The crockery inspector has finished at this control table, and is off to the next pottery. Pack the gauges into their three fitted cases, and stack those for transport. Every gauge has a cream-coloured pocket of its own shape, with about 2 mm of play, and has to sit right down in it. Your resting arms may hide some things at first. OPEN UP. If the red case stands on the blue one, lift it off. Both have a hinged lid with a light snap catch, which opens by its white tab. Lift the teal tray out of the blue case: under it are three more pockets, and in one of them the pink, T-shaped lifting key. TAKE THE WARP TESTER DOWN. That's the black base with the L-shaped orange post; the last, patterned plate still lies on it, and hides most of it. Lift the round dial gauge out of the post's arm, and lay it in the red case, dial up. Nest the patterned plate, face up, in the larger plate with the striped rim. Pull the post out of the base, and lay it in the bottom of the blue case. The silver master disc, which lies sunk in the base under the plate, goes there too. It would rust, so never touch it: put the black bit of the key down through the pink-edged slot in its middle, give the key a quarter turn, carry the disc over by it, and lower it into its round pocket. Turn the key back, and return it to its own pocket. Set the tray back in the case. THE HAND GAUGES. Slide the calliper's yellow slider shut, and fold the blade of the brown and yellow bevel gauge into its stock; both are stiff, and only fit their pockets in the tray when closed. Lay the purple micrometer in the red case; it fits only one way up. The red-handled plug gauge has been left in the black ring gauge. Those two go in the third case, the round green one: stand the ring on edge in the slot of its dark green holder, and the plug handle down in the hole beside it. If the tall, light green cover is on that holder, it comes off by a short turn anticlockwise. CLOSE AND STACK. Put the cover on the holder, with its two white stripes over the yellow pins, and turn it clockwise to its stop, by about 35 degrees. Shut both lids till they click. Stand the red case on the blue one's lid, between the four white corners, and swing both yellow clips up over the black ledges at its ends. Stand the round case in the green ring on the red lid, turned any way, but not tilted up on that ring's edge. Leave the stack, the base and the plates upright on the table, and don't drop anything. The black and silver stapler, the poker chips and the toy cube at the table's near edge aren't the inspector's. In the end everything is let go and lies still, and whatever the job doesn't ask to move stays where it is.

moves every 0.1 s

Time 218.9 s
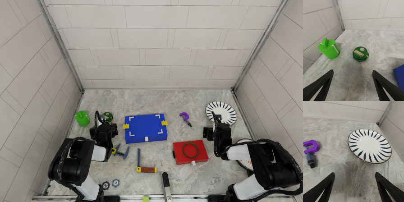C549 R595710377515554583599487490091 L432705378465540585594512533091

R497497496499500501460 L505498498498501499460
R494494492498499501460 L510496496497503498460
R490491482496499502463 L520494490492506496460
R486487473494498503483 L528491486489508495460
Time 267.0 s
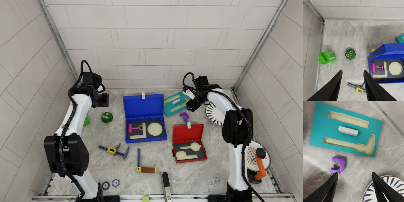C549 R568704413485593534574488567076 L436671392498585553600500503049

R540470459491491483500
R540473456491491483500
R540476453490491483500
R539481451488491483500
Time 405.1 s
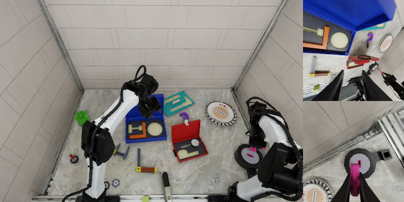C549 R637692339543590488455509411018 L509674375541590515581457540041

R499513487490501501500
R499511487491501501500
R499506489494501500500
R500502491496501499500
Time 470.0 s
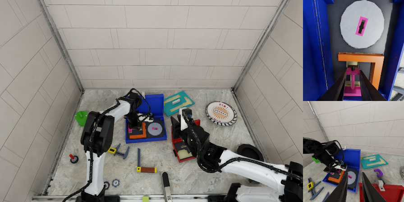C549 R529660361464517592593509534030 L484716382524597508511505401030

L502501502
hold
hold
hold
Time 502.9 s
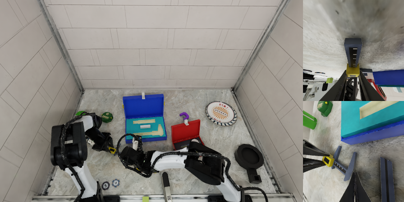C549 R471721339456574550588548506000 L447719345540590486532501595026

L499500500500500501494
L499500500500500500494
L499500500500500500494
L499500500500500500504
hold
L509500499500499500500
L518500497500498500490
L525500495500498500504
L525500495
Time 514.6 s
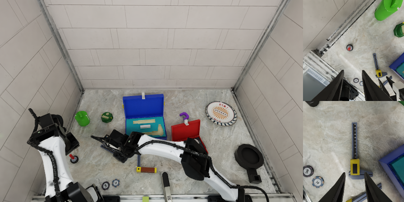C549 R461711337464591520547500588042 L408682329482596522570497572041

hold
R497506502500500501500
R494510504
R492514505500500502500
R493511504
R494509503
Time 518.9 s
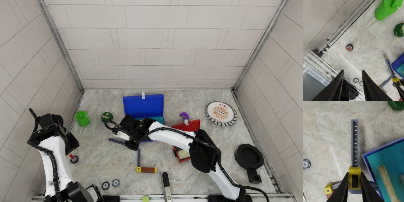C549 R474707348463592511529500596026 L408682329482596522570497572041

R529473512501483504500
R530473513501483504500
R533472515501483504500
R532472515501483505500
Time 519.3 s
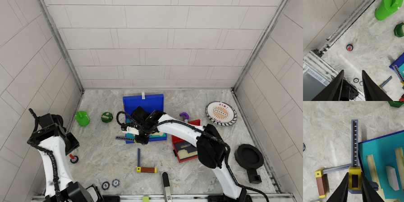C549 R485704354462592506516500599026 L408682329482596522570497572041

R533475514501483504500
R534478513500483504500
R533480511500483504500
R533484512500484504500
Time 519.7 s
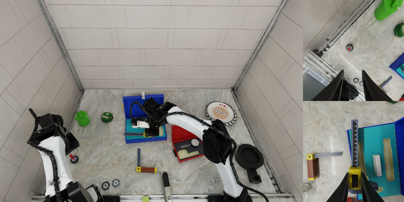C549 R497702362461592501504501600026 L408682329482596522570497572041

R530485511500486504500
R521486506500488504500
R515490504501490504500
R510494503501491504500
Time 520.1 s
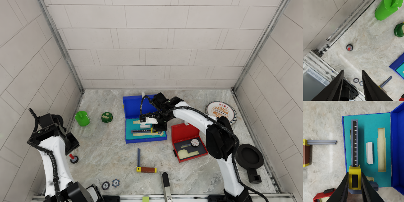C549 R506703368461592498496500600026 L408682329482596522570497572041

R507497501501492505500
R504496501500494505500
R501497501500497504500
R498496502500499504500
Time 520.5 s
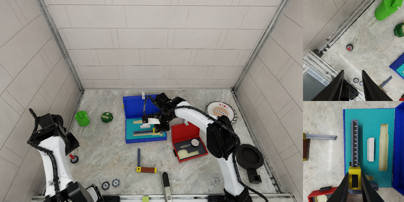C549 R509705369461592497491499600026 L408682329482596521570497572041

R496498500500501504500
R497501498499501503500
R497502497498500503500
R497501498498500503500
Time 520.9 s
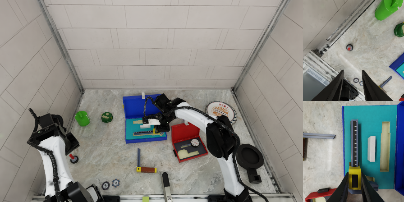C549 R509706369461592497491499600026 L408682329482596521570497572041

R496501498498501503500
R497501497498500503500
R497500497498500503500
R497498497498500503500
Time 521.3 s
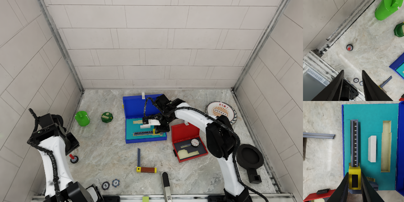C549 R509708369461592497491499600026 L408682329482596521570497572041

R496497498498500503500
R496496497498500503500
R496496497498500503500
R497497498498501503500
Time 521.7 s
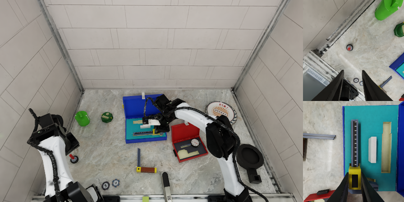C549 R508707368460591496491500600026 L408682329482596521570497572041

R498497499
R499498499
hold
hold
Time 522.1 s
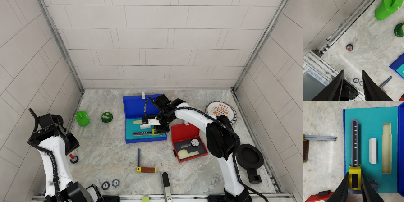C549 R508707368458591495492501600026 L408682329482596521570497572041

R500498500
R500497501
R500497501
R500497501
R500497501
R500497501
R500497501
R500497501
R500498501
R500498500
R500498500
R500498500
R500498500
R500498500
R500500501501499501500
R500504501502499501500
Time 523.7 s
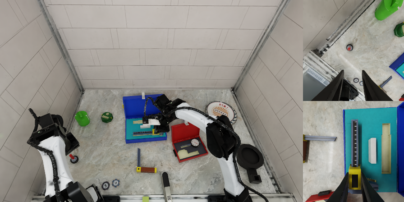C549 R508707368458591496492501600026 L408682329482596521570497572041

R500505500
R500505500
R500503500
R499502501
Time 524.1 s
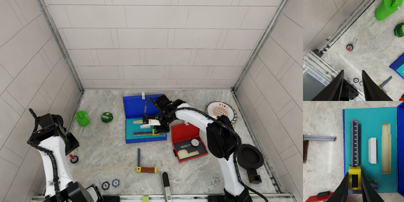C549 R508707368458590496492500600026 L408682329482596521570497572041

R500503500
R500503500
R500503499
hold
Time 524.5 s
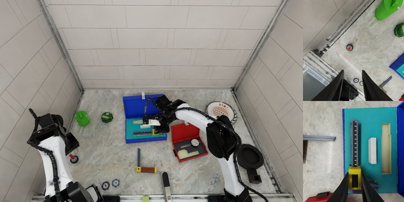C549 R508708368457590497492500600026 L408682329482596521570497572041

hold
hold
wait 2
R500503501
R499506501
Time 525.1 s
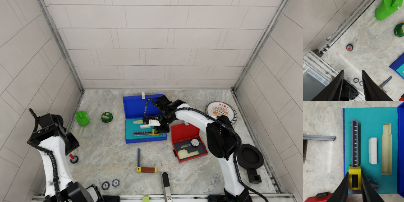C549 R508708368457590497492500600026 L408682329482596521570497572041

R499506501
R500509500
R501511499
R501511499
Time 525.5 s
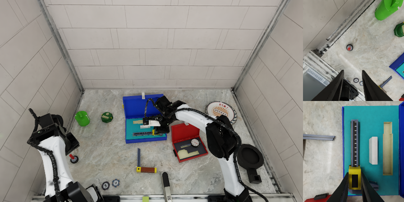C549 R508709368457590497492499600026 L408682329482596521570497572041

R501508500
R500505500
R500504500
R500504500
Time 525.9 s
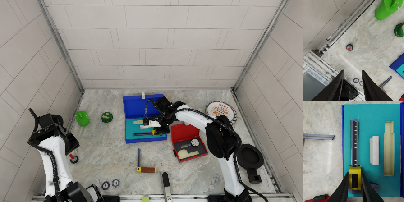C549 R508710368457590497492499600026 L408682329482596521570497572041

R501504500
R500504500
R500504500
R500504500
R500504500
R500504500
R500504500
R500504500
R500504500
R501503500
R500503500
R501504500
R500503500
R500502500
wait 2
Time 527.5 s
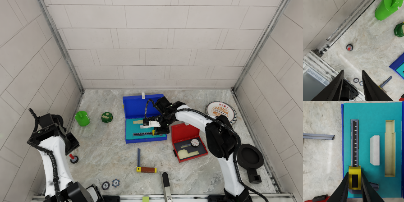C549 R508711368457590497492499600026 L408682329482596521570497572041

R500501500499500500514
R500501500499500500509
R500501500500500500505
hold
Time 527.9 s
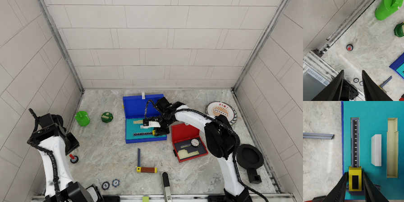C549 R508712368458591496492500600035 L408682329482596521570497572041

R499497500
R500497500
R500497500
R504489498499500500500
R507481497498499499500
R510469495
R512457495498499499500
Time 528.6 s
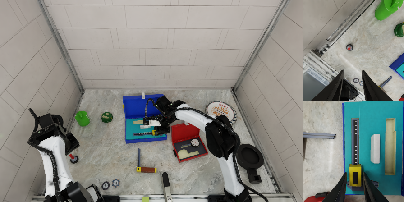C549 R509709368459591495491502600035 L408682329482596521570497572041

R503458483499503497514
R494460472501506496514
R486470461503508495508
R482483455503508494500
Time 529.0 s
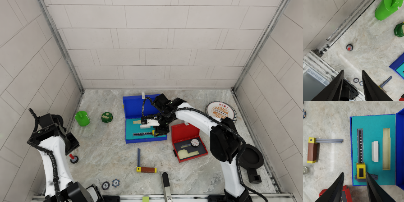C549 R506700361461592496494502600048 L408682329482596521570497572041

R486496459502509494500
R489503466502510494500
R491504469503510494500
R490502467504509494500
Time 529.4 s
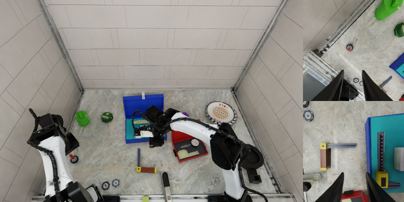C549 R501704347468595496498504600048 L408682329482596521570497572041

R493496478504508497500
R492496478504508497500
R492499476504508497500
R491502469504508495500
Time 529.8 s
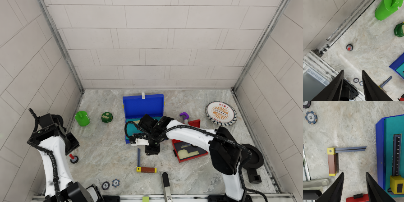C549 R498706337473596498503503600048 L408682329482596521570497572041

R493500474503506496500
R494499477503505497500
R497500481503506497500
R498503481503505496500
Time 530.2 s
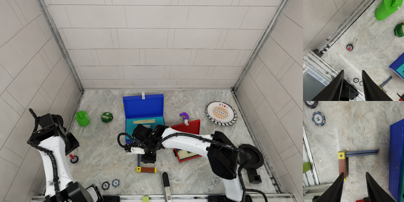C549 R494708329476597498505503600048 L408682329482596521570497572042

R497502483503504497500
R497502485503502498500
R500503489502502497500
R501504491502502497500
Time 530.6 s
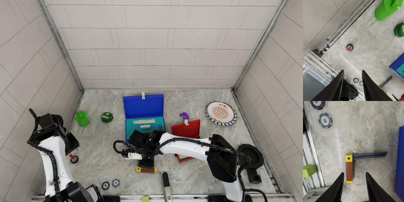C549 R492709323477597498505503600048 L408682329482596521570497572042

R501504491502502497500
R501505492502501497500
R501506492502501497500
R501506492502501497500
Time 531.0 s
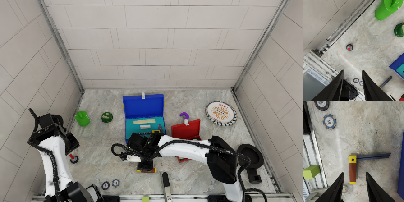C549 R491709320478597498504503600048 L408682329482596521570497572042

R502507492502501496500
R503507495502501496500
R504507498502501497500
R504507500502502497500
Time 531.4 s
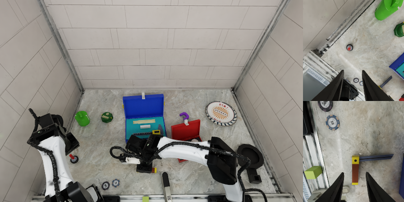C549 R490709319478597498504503600048 L408682329482596521570497572042

R505507501502502497500
R505507501502501497500
R505507501502501497500
R504506500501501497500
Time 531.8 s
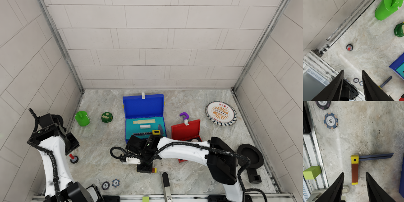C549 R491709319479598499504502600048 L408682329482596521570497572042

R502505500
R501503499
hold
hold
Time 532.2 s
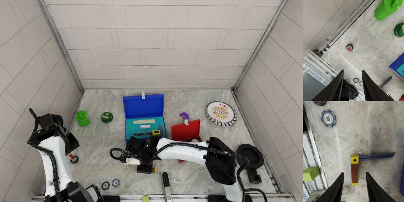C549 R492711319480598500505501600048 L408682329482596521570497572042

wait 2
R497506501500500501500
R494511501
R492515502501500502500
R494513501
R496510501
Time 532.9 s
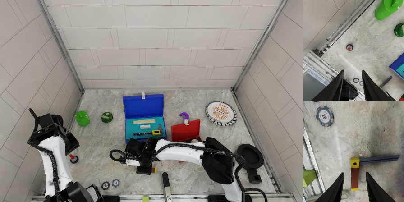C549 R491715319481598500505501600048 L408682329482596521570497572042

R496507501
R496508501500500501500
R497510501
R497511500
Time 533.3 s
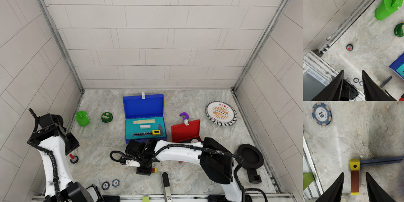C549 R491717319481598500505501600048 L408682329482596521570497572042

R498510500500500500500
R498507500
R498504500
R498502501
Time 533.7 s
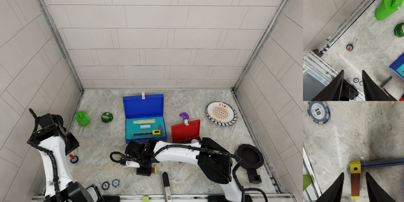C549 R491719319481598500505501600048 L408682329482596521570497572042

R498501501
R498501501
R498501501
R498501501
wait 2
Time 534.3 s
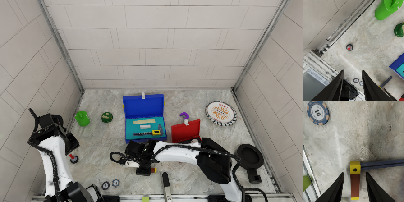C549 R490719319481598500505501600048 L408682329482596521570497572042

hold
hold
hold
R500500500500500500464
R500500500500500500464
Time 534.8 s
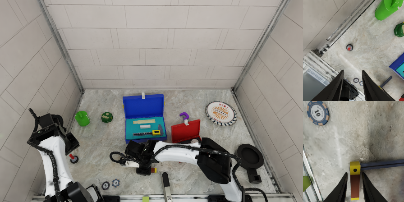C549 R490719319481598500505501600032 L408682329482596521570497572042

R500500500500500500481
R500500500500500500492
R500500500500500500492
R500500500500500500492
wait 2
R503493499499500499490
R505485498
